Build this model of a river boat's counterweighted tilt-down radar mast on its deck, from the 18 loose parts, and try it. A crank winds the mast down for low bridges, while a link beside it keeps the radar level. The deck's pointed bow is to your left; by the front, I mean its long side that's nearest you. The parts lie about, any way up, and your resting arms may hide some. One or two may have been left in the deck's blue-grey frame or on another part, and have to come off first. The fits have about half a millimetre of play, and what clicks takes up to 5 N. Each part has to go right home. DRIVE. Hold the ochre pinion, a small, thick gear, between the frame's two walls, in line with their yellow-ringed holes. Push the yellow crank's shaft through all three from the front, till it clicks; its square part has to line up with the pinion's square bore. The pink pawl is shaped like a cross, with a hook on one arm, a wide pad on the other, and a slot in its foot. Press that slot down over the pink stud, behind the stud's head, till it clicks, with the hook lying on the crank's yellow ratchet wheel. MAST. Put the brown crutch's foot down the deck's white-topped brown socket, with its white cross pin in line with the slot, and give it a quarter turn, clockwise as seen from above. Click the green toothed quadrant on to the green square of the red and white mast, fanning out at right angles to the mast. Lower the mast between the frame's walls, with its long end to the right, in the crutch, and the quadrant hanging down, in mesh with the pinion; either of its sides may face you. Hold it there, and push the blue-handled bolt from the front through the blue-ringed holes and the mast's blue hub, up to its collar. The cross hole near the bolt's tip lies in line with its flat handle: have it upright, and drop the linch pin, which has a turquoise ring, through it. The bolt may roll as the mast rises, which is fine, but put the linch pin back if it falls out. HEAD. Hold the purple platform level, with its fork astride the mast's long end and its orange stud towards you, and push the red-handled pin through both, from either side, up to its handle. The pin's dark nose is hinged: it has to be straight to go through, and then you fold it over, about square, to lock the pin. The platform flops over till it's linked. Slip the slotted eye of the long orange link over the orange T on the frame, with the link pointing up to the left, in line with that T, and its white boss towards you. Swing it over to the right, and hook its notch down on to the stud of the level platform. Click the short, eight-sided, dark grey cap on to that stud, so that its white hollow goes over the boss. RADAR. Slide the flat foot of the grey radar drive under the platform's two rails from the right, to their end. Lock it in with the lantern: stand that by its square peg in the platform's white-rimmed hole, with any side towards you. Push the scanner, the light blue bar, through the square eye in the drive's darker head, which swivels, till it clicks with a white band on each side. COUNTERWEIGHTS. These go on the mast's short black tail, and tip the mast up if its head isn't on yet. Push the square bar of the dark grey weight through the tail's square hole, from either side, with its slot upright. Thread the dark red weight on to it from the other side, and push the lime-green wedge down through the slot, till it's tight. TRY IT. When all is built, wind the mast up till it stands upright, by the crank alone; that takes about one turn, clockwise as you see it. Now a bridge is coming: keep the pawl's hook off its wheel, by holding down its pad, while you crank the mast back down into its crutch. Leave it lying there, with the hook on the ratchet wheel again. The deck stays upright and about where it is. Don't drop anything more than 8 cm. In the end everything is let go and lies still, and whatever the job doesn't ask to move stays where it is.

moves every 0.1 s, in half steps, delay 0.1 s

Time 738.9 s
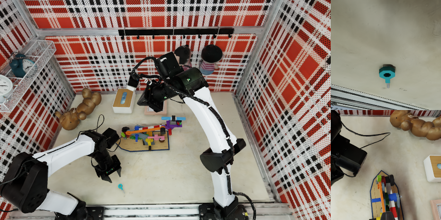C550 R474626362425565515509488599000 L444705316522593470582499558038

R495486504499500508500
R497480500500500510500
R497480500502500509500
R498482501502500509500
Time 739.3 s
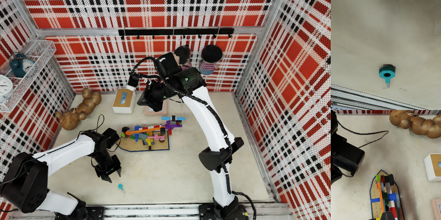C550 R474626362425565514509489599000 L444705316522593470582499558038

R500482500501500507500
R502484499502500506500
R502482496
R502484496
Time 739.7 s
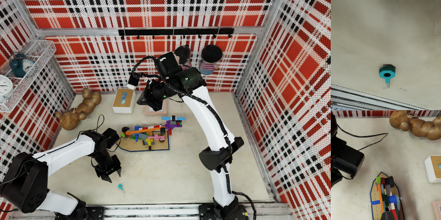C550 R473626363424563514509490599000 L444705316522593470582499558038

R502488496
R502492496
R502494496
R502496496
